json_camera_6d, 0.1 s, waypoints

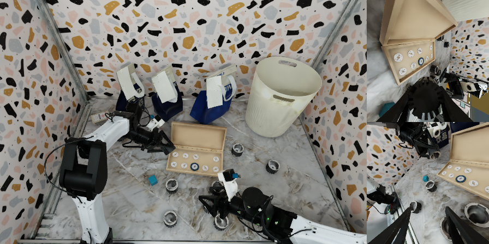R 84 250 753, -80 -16 58, 60 -16 78, 69. L -65 100 873, 80 41 43, 58 -41 -70, 50. Camera 868, 2 -63 -78
{"right": {"position": [0.084, 0.250, 0.753], "rotation": [0.032, -0.973, -0.229, 0.604, -0.164, 0.780], "gripper": 0.069}, "left": {"position": [-0.065, 0.100, 0.873], "rotation": [0.108, -0.813, 0.572, 0.585, -0.414, -0.698], "gripper": 0.050}}

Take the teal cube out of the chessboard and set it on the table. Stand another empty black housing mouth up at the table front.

{"right": {"position": [0.075, 0.219, 0.736], "rotation": [0.342, -0.919, -0.198, 0.571, 0.035, 0.821], "gripper": 0.070}, "left": {"position": [-0.048, 0.120, 0.842], "rotation": [0.064, -0.664, 0.745, 0.526, -0.612, -0.590], "gripper": 0.036}}
